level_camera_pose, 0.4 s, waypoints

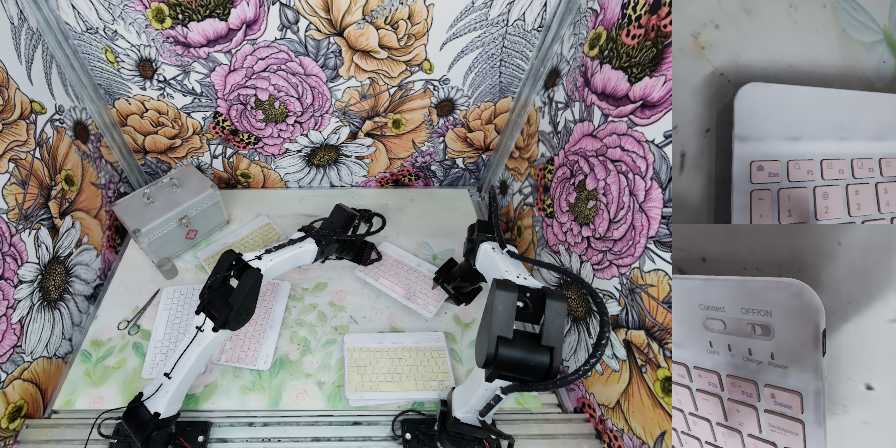R 266 805 459, -23 96 18, 66 29 -70, 40. L 102 840 597, 70 68 23, 64 -46 -62, 41. Camera 877, 0 76 65, 100 0 0
R566701365477596518566529430040 L525710399570568523564454438041

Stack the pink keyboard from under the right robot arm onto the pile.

R563695368470592527569540440040 L529697399577557528558454433040
